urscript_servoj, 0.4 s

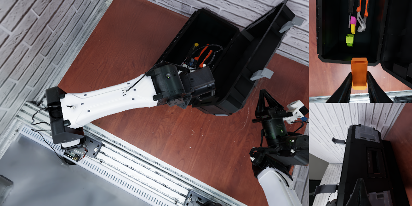R joints -6 90 38 52 -41 90, 434 -245 228, 83 56 -2, -2 0 -100, 0. L joints -47 114 111 -72 -13 -42, 329 9 177, 32 -3 -95, -5 -100 2, 31. Camera 143 3 754, 20 10 -97, 44 -90 -1
servoj([-0.1032, 1.5767, 0.6668, 0.9056, -0.7120, 1.5770]) # right
rq_move(255) # right
servoj([-0.8244, 1.9882, 1.9409, -1.2499, -0.2293, -0.7352]) # left
rq_move(168) # left

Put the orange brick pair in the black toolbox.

servoj([-0.7324, 2.1828, 2.1765, -1.2909, -0.1967, -0.5709]) # left
rq_move(255) # left
